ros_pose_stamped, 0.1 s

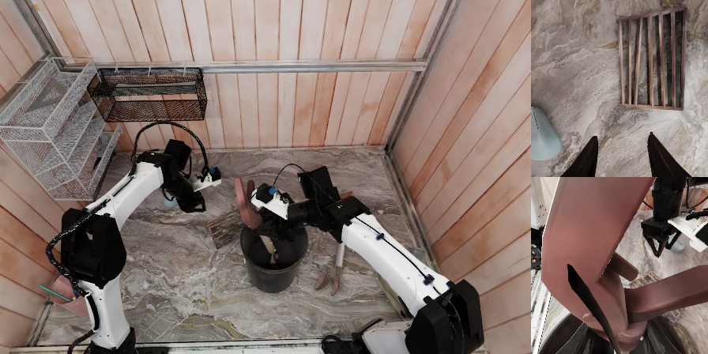R 259 -42 247, 13 86 -49, 99 -16 -3, 45. L 409 148 120, 14 -29 -95, -88 -48 1, 46. Camera -120 -57 884, 64 -1 -77, -2 -100 -1
right_pose: {position: {x: 0.2588, y: -0.0421, z: 0.2465}, orientation: {x: -0.662, y: -0.554, z: -0.376, w: 0.336}}
right_gripper: {position: 0.0448}
left_pose: {position: {x: 0.4090, y: 0.1479, z: 0.1198}, orientation: {x: 0.848, y: -0.504, z: 0.138, w: 0.089}}
left_gripper: {position: 0.0457}

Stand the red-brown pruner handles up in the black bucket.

right_pose: {position: {x: 0.2654, y: -0.0294, z: 0.2391}, orientation: {x: -0.654, y: -0.558, z: -0.396, w: 0.324}}
right_gripper: {position: 0.0000}
left_pose: {position: {x: 0.4090, y: 0.1476, z: 0.1201}, orientation: {x: 0.848, y: -0.504, z: 0.138, w: 0.089}}
left_gripper: {position: 0.0462}
